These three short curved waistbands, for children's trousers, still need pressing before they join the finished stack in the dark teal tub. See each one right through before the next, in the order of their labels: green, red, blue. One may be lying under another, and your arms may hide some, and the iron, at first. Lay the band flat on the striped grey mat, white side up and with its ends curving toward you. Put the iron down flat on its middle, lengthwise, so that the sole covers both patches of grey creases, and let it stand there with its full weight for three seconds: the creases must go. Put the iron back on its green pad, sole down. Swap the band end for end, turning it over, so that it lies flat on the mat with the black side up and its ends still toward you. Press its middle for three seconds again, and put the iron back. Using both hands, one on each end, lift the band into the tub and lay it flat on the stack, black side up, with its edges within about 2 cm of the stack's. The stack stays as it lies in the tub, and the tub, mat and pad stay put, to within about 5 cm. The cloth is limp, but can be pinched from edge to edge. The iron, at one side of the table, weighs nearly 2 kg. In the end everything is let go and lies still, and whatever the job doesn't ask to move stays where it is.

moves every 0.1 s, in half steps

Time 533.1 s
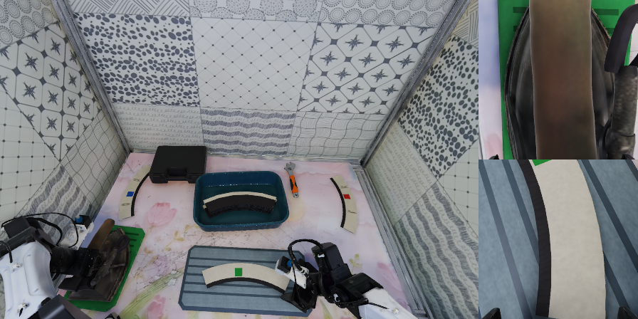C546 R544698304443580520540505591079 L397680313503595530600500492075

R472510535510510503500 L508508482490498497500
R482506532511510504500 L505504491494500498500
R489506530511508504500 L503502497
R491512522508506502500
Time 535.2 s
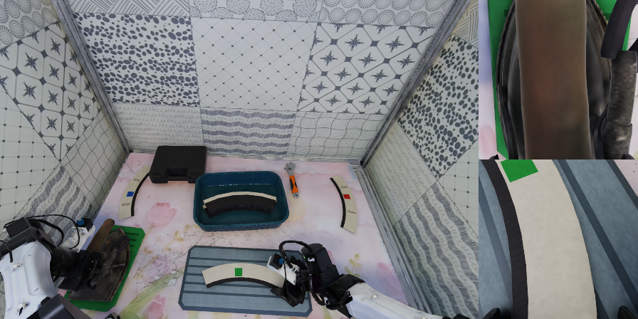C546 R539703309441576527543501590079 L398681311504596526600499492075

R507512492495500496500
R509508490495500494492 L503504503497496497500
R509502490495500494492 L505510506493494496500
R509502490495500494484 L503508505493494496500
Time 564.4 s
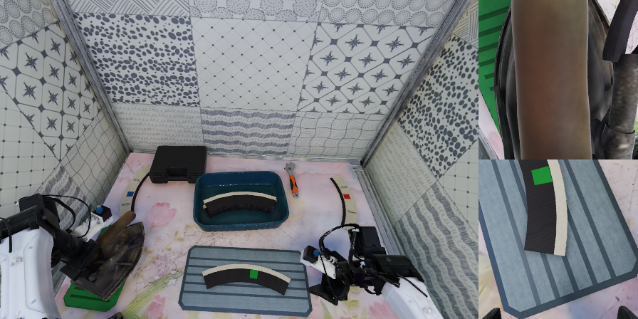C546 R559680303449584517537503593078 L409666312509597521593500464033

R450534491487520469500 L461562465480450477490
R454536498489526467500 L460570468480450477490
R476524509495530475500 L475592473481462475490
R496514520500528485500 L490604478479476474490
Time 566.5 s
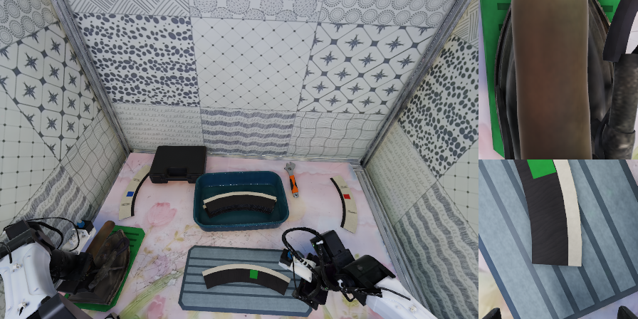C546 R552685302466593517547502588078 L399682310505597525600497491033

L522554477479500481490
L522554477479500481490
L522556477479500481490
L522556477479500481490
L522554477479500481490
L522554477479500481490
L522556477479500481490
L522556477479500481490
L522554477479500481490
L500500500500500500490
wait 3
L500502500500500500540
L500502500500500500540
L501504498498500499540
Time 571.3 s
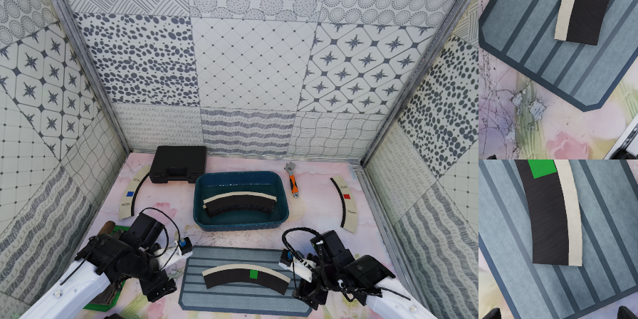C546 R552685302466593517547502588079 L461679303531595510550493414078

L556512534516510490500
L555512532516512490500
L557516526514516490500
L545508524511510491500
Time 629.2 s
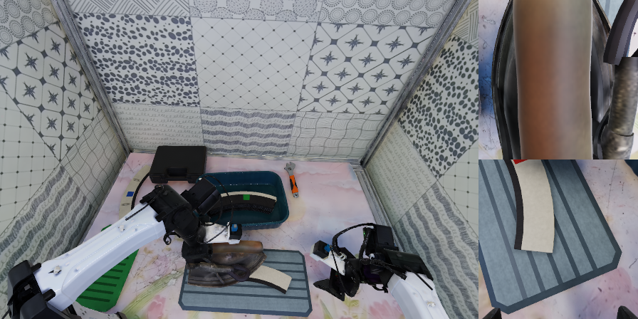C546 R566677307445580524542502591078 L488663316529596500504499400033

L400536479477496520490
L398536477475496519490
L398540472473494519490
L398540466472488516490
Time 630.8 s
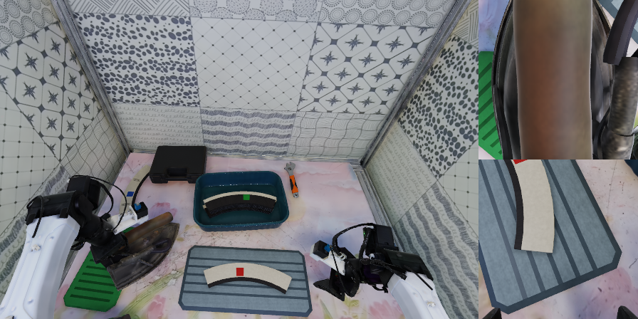C546 R566677307445580524542502591078 L427663318517597515568500426033

L454556448469454484490
L455558450470450482490
L454558454472448481490
R489510495 L459558458475448480490
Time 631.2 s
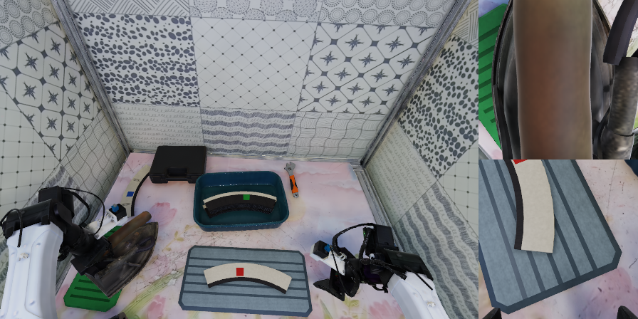C546 R566677307445580524542502591078 L416665314512598518585499447033

R478520489501500503500 L462558461477448480490
R464536480501502504500 L463558463477450478490
R453544477501504504500 L463558463479452479490
R449546482501508504500 L463562463480452477490
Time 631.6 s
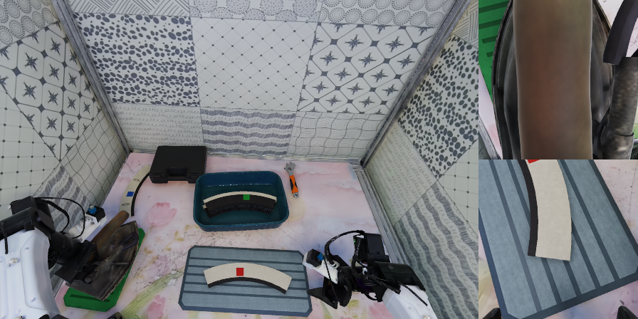C546 R560683302443579522540503592078 L406666311507597522596500471033

R453544489503510505500 L462570467480450477490
R472530502503512503500 L477590472481462475490
R488516511504514501500 L495604477481476475490
R498504518504512501500 L506608481481488475490
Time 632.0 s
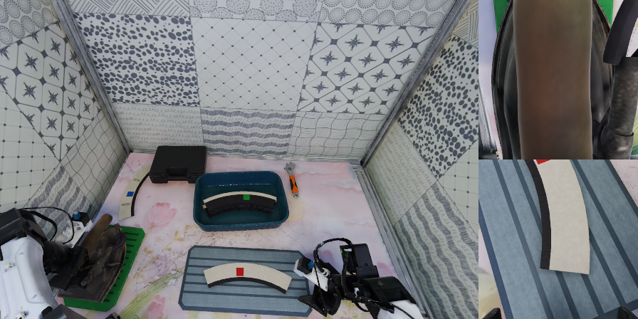C546 R555687300443578524542503591078 L400672309503597524599500488033

R498502512504508501500 L514602481479494474490
R498506506 L516590484481494475490
R499506504 L513580485482494478490
R499506502 L513576485484496478490
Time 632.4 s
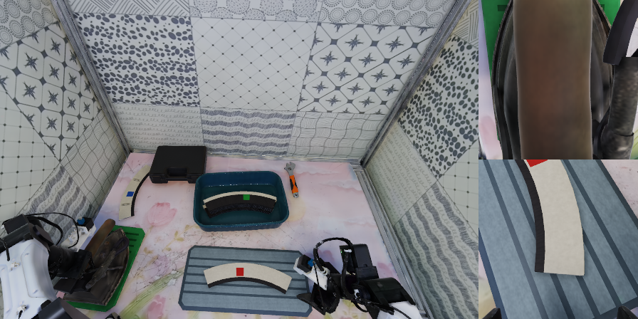C546 R555687301443578526545503589078 L400677309504597523599498488033

L516574482484496478490
L519574479482496478490
L524574476481496475490
L525574474481496475490
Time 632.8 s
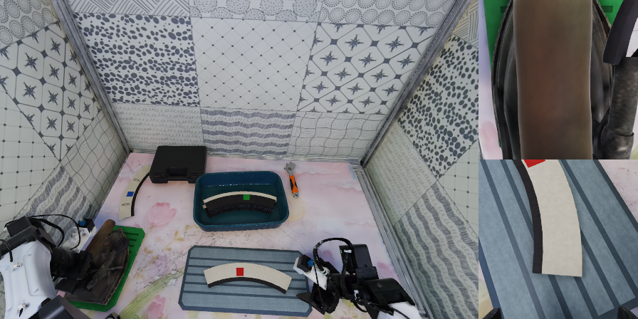C546 R555687302443578527545502589078 L399681310503597524599500489033

L525568474481496475490
L524562476481496475490
L524558476481496475490
L524556476482496476490
L524556476482496476490
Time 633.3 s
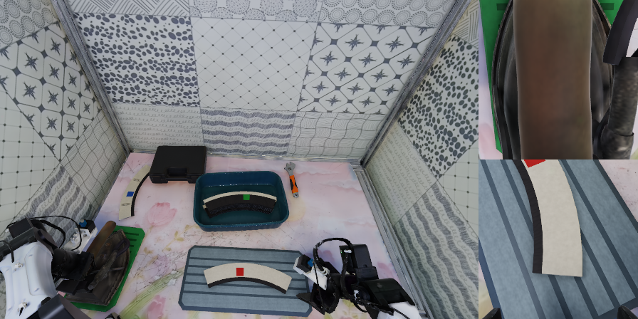C546 R555687302443578527545502589078 L399682310504597524599499489033

L524556476482496478490
L526556479482498478490
L526554479481498479490
L526552477481498479490
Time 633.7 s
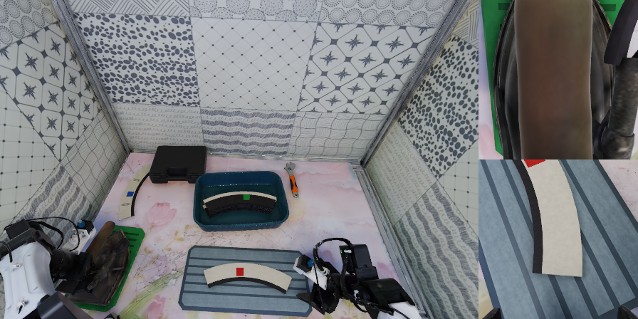C546 R555687302443578527545502589078 L398682310505597524599498490033

L526550477481498481490
L526550477481498481490
L526552477481498479490
L526550477481498481490
L526550477481498481490
L526550477481498481490
L526552477481498481490
L526552477481498479490
L500500500500500500490
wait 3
R486510506 L502502501500500500540
R473520513 L502502501500500500540
R457532524 L501504496496500499536
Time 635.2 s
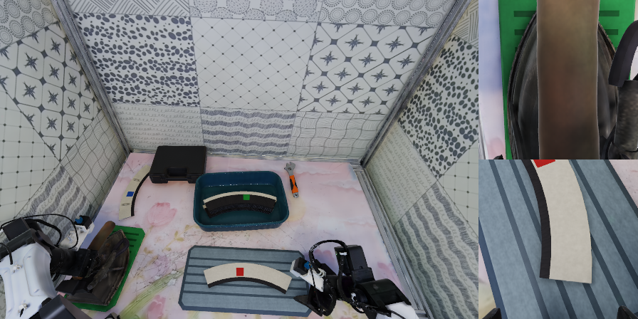C546 R552690301442578524541503591078 L396680314502594534599502489071

R451536541503506499500 L511518470481498494506
R466524542504510499500 L514524461476498490500
R468516549510512503500 L515524459476498490500
R469510551511512504500 L514522462477498493500
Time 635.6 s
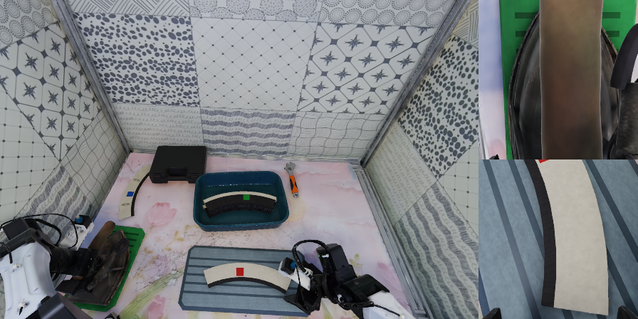C546 R546696303443580520540505591078 L397681314503595532599501489075

R465514546511508504500 L514516469481500494500
R473508538510508503500 L512510476487500496500
R484508533510510503500 L507506485492500498500
R490508531510508503500 L504504493
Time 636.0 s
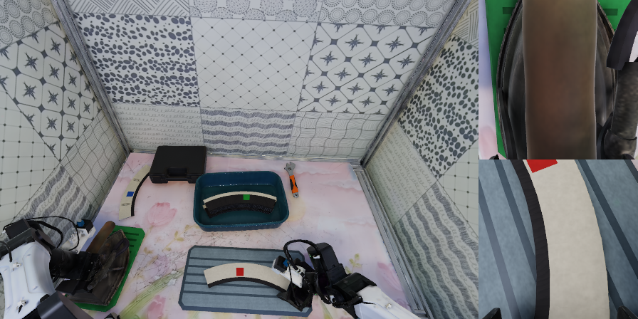C546 R543699305443579522541504591078 L398682310504597525600498490075

R492514525508508502500
R493514521506506502500
R492512520506506502500
R492510520508504502500
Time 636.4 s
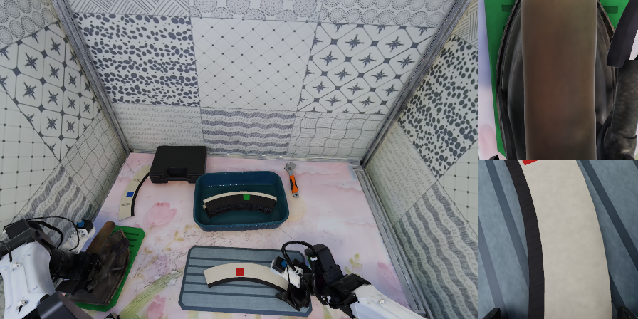C546 R542703306444579523542504591078 L398682310504597525600498490075

R492510518506504502500
R495510515504504501500
R499510510
R502510507
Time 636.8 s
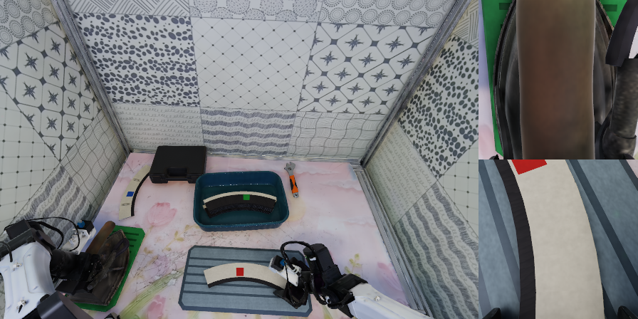C546 R541703308442578525541501591078 L398682310504597524600498490075

R503510503
R504510501 L499498504
R504510501498506499500
R504510501498506499500
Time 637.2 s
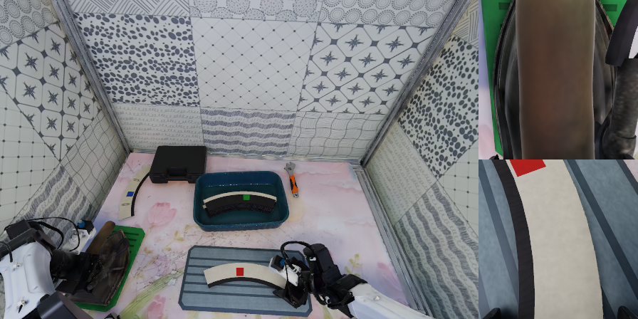C546 R541703308442577525542501591078 L398682310505597524599498490075

R504508501
R506510500
R507510498
R506508495
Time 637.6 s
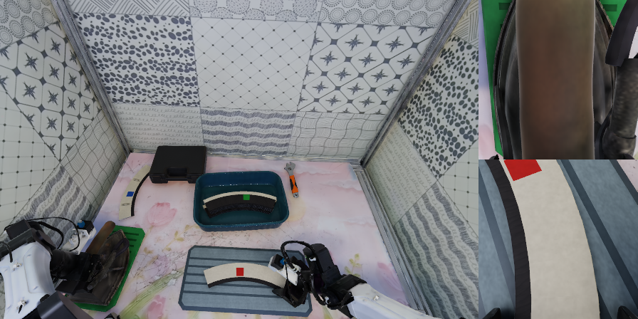C546 R540703309441577527543501590078 L398682310504597524600498490075

R506508494
R506508494
R506508494
R506506494497500497492
R506502494495500496492
R506502494497500497484
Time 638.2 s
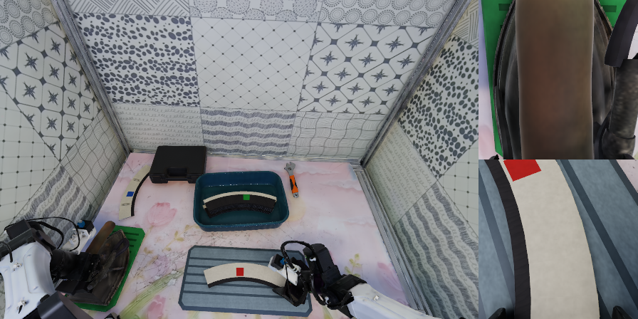C546 R540703309441577527543501590069 L398682310505597525599498490075

R504502493497500497484
R504502495497500497484
R504502495497500497484
R513474493497500497484
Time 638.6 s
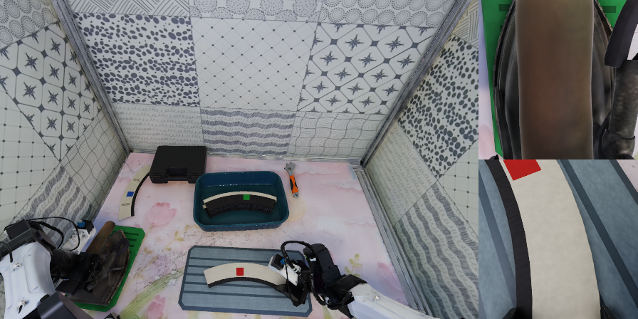C546 R541703309442577527543501590055 L398682310505597525599498490075

R523446493497500497484
R520442496499500497492
R524422503506494494492
R527410508512490487492
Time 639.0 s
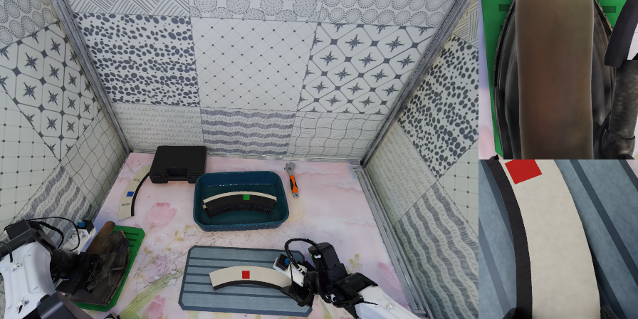C546 R546698306447582524545503589055 L398682310505597525599498490075

R532398512518488483490
R537394509521486479490
R543400503520484477490
R548400500519484474490
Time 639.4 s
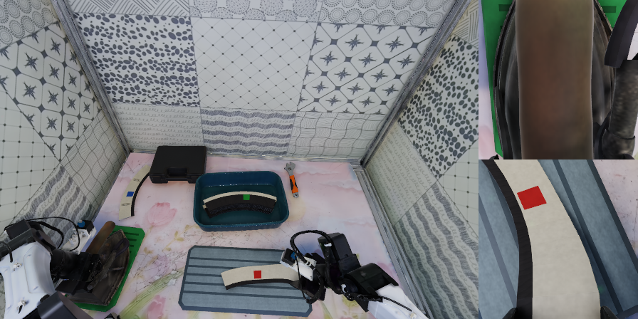C546 R552685307456586527541493591055 L398682310505597525599498490075

R534422500516486482490
R534420500516486482490
R538416499516486482490
R544398506521486479490
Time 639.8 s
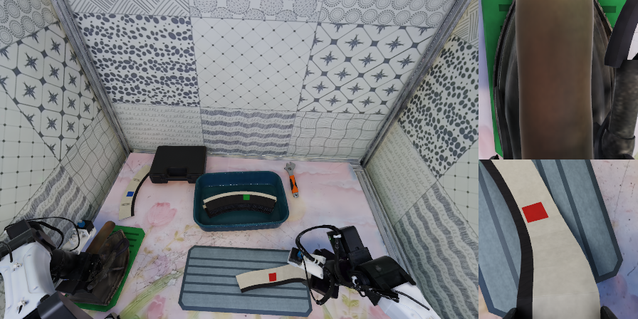C546 R558677306466590527536486592055 L398682310505597525599498490075

R529412507521486486490
R530416503519486485490
R536414499518486483490
R545396504523486480490
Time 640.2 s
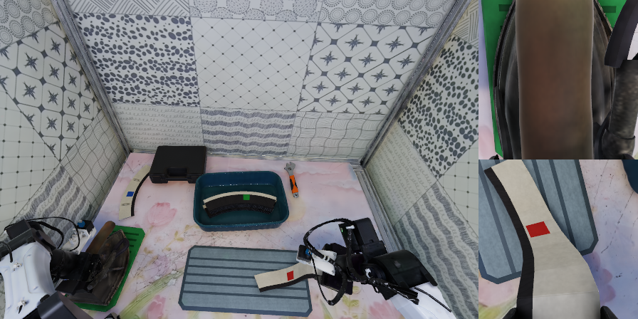C546 R563668306473592529531480593055 L398682310505597525599498490075

R532414506521486486490
R531420501518486483490
R537420497517484480490
R544400501522484477490
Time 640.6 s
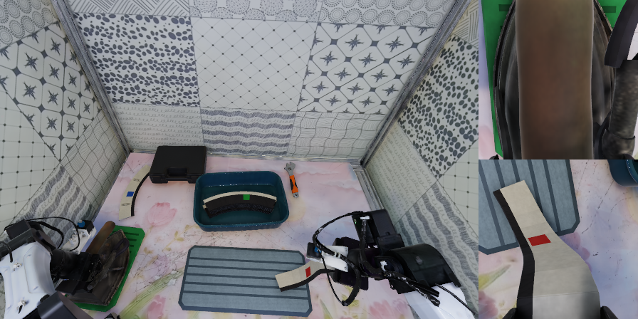C546 R570657306482593533524471593055 L398682310505597525599498490075

R533416502522486484490
R532420499519486481490
R537420497517484480490
R544402499522486477490
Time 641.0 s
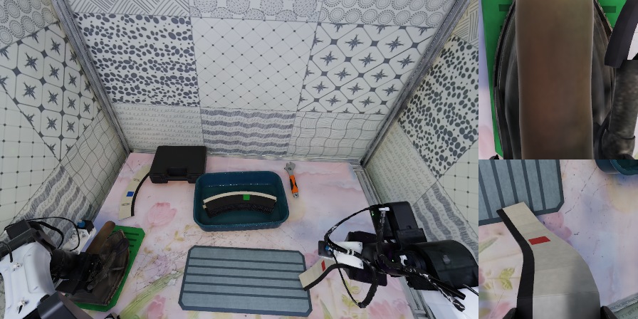C546 R576647306490592537517465592055 L398682310505597525599498490075

R534418500520486483490
R486454498516486488490
R446486498512490495490
R419494504511494499490
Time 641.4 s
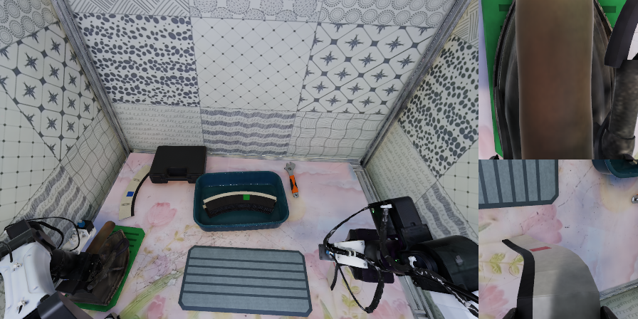C546 R575642305494592539506461592055 L398682310505597525599498490075

R417492512511506504490
R420486521515516507490
R419484525517520512490
R416482526519520514490
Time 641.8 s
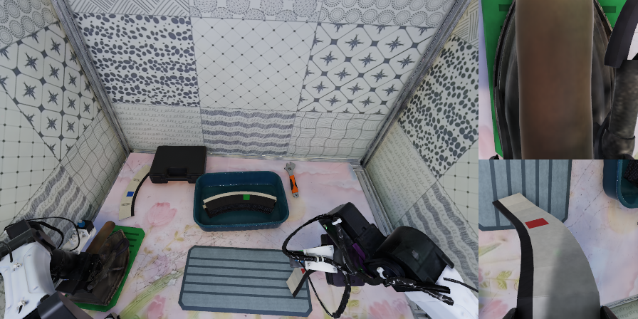C546 R560646304497593537500463593055 L398682310505597525599498490075

R413478525518518516490
R411480524517516518490
R406480525517514518490
R409492528514512515490
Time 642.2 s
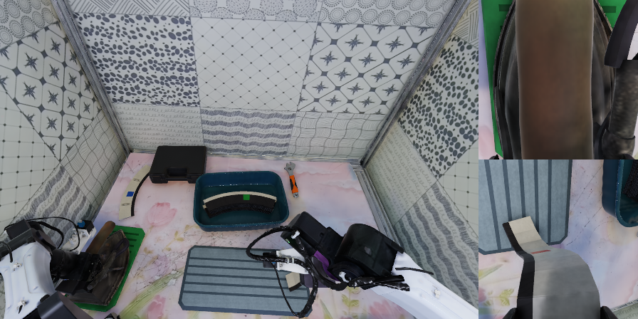C546 R547650305501593538501462593055 L398682310505597525599498490075

R411502529510508509490
R415512530506508506490
R413514529505504504490
R412516527503502503490
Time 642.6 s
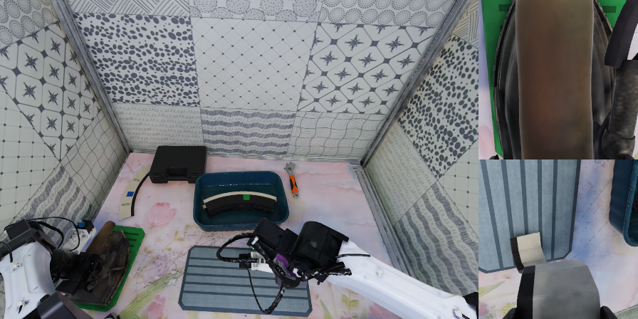C546 R536658307510593535499465594055 L398682310505597525599498490075

R411518524503502503490
R413522523501500503490
R414526519499500502490
R417530518499500502490
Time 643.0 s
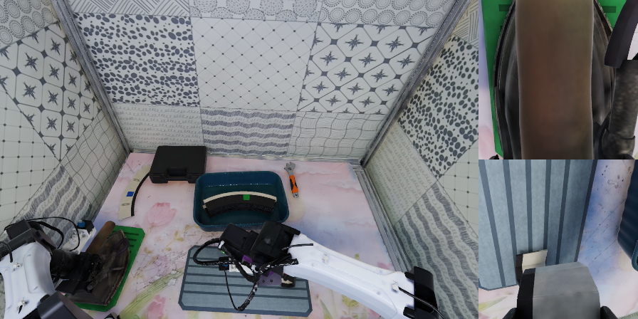C546 R527666308517593531496469595055 L398682310505597525599498490075

R415532517497500501490
R417534516498498499490
R417536516496498499490
R421540513496498499490
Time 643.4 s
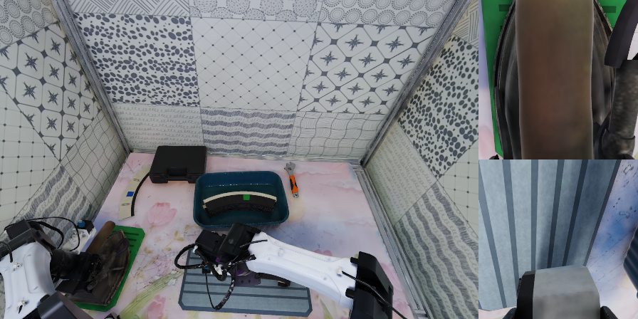C546 R515677311525593528493473596055 L398682310505597525599498490075

R424542510495498496490
R443520507
R448518505496498501490
R455512503496498501490
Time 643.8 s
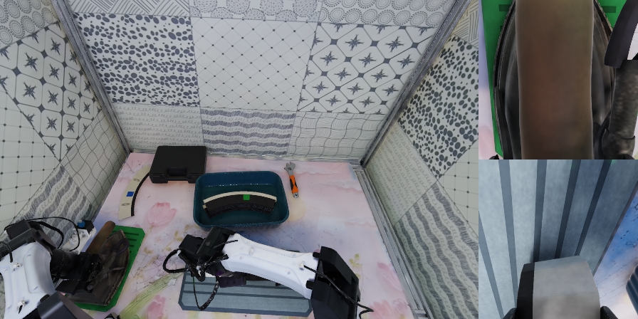C546 R507685312529592526490476597055 L398682310505597525599498490075

R453516502494498500490
R465512499
R471508497494500500490
R474504496
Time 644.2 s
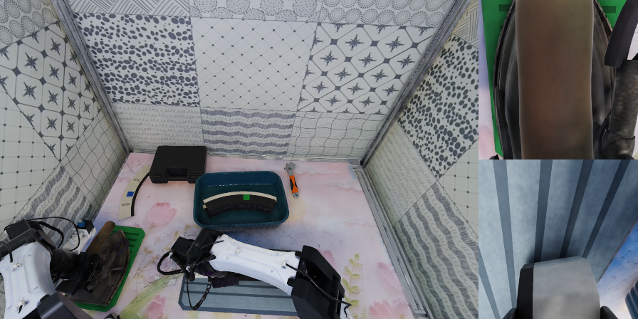C546 R504689312532592524489478597055 L398682310505597525599498490075

R471504497495500503490
R472504495493498502490
R474502496493498502490
R474502496493500502490
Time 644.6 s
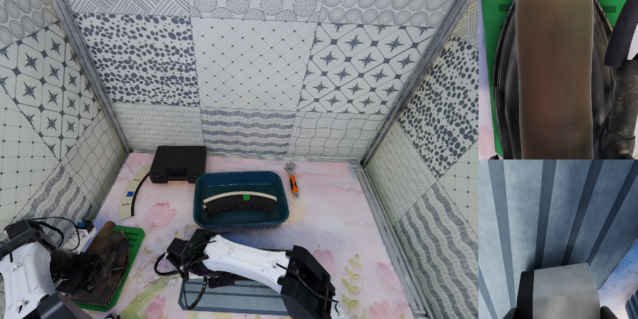C546 R501692313534591523488479597055 L398682310505597525599498490075

R476502495495500503490
R476502495495500503490
R481498494495498503490
R483494495494500505490
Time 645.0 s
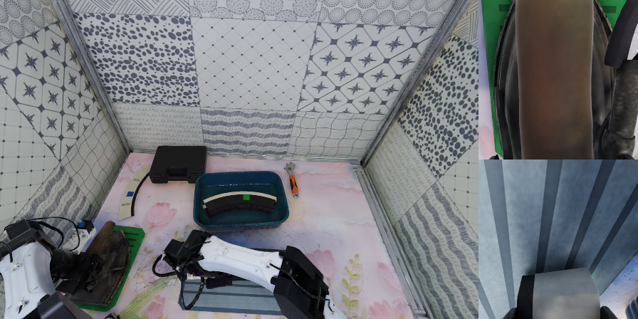C546 R499694313536591523488480597055 L398682310505597525599498490075

R485490493496500505490
R485488493496500505490
R487488494496500505490
R487488494496500505490
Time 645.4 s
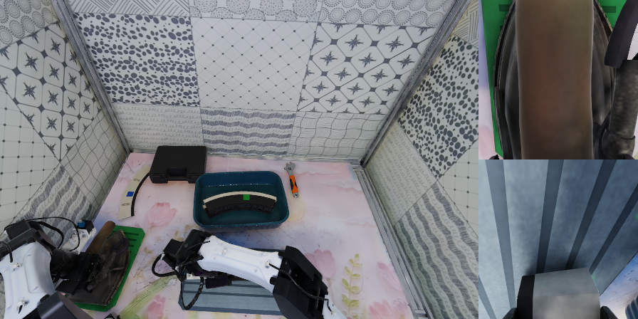C546 R499694313536591522488481597055 L398682310505597525599498490075

R487490494496500505490
R491494495
R495498496
hold
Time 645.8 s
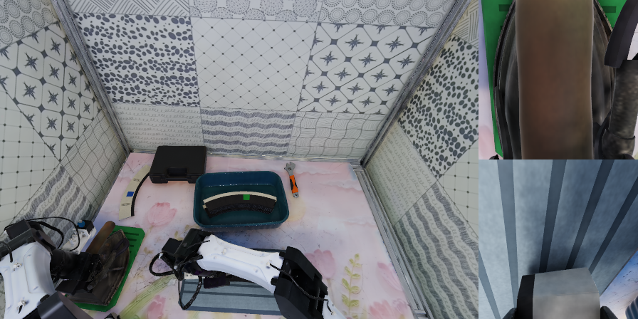C546 R498693312534592521488482598055 L398682310505597525599498490075

hold
hold
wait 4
R499500502500500500525 L499498502498498499460
R499500502500498500525 L499496504496498499460
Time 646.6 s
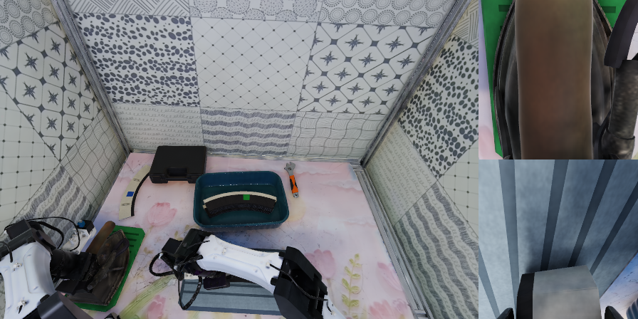C546 R498693312534592521489482598062 L398682310505597525599498490057

R499500502500500500517 L499496504496498499460
L497498501496496499464
R497470497503500503500 L498502499497496497468
R495440494504498508500 L496502499496496499468
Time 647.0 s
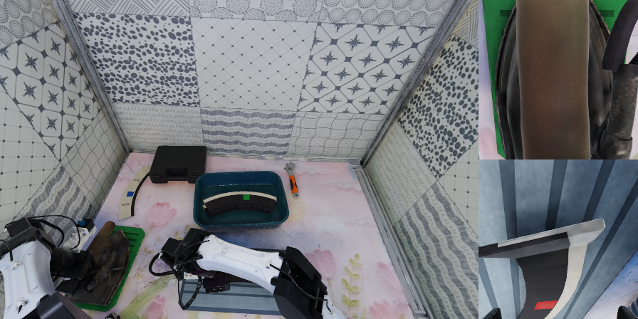C546 R497692312534592521488482598078 L398681311504597525599498489033

R495438494504500508500 L496502499496496499468
R523440493502504513500
R553440491498510520500
R578448493499514531500
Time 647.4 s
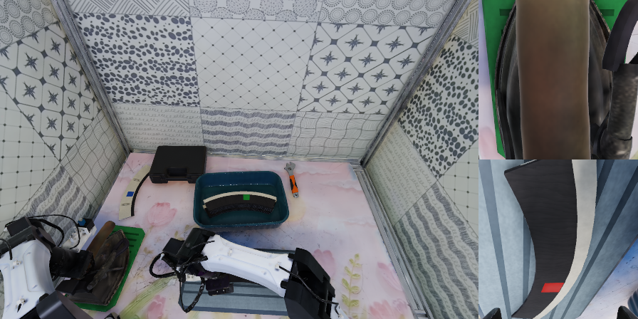C546 R500688309533592520488483598078 L398681311505597524599498489033

R577454501501518544500
R572468510505520552500
R563480513504518554500
R555486511506516554500
